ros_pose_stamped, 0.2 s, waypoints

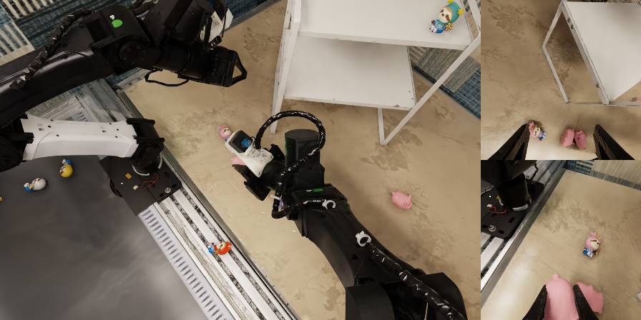R 158 138 83, -17 81 -56, 96 27 10, 26. L 233 270 202, 69 -9 -72, 30 -86 40, 62. Camera -22 -80 700, 27 33 -91, 78 -63 0
right_pose: {position: {x: 0.1581, y: 0.1375, z: 0.0834}, orientation: {x: -0.513, y: -0.718, z: -0.318, w: 0.347}}
right_gripper: {position: 0.0258}
left_pose: {position: {x: 0.2334, y: 0.2699, z: 0.2022}, orientation: {x: 0.899, y: 0.222, z: 0.350, w: 0.138}}
left_gripper: {position: 0.0623}

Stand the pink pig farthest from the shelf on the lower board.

right_pose: {position: {x: 0.1974, y: 0.1234, z: 0.1084}, orientation: {x: -0.575, y: -0.660, z: -0.364, w: 0.317}}
right_gripper: {position: 0.0220}
left_pose: {position: {x: 0.2205, y: 0.2703, z: 0.1687}, orientation: {x: 0.900, y: 0.300, z: 0.285, w: 0.137}}
left_gripper: {position: 0.0632}
